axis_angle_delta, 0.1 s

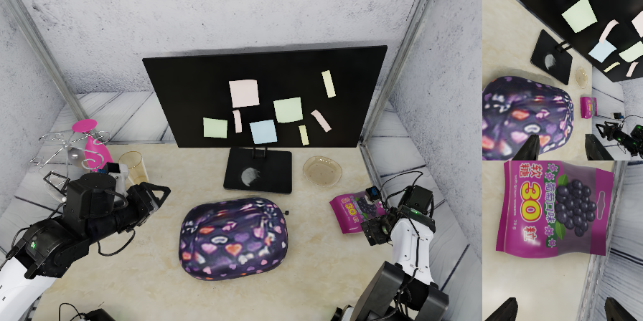R 273 -466 109, 44 -13 -89, 23 -94 25, 75. L 251 138 332, 72 -47 -51, 10 -66 74, 39. Camera -119 -67 888, 65 1 -76, -1 -100 -3

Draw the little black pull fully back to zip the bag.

right position: -0.9 0.5 0.0; rotation: 0.51 0.82 -0.25 2.0; gripper: 7.5
left gripper: 4.0
